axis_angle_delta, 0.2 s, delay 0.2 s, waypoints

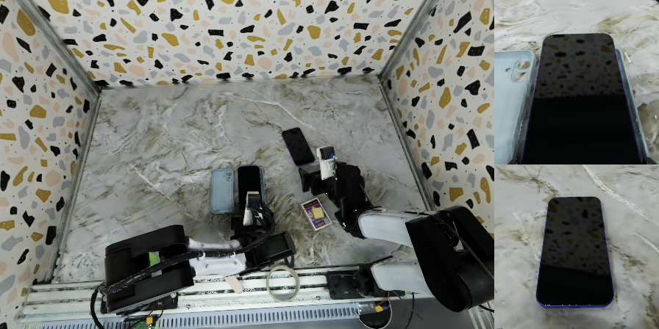R 337 -217 49, 84 22 -49, 25 -97 0, 92. L 225 -6 33, 90 1 -44, -1 -100 -5, 71. Camera -8 10 775, 45 -1 -89, -5 -100 -1

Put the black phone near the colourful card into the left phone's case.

right position: 0.1 0.0 -0.1; rotation: -0.51 -0.59 -0.63 0.2; gripper: 9.3
left position: 0.1 -0.9 -0.2; rotation: -0.93 0.37 0.01 2.1; gripper: 3.0
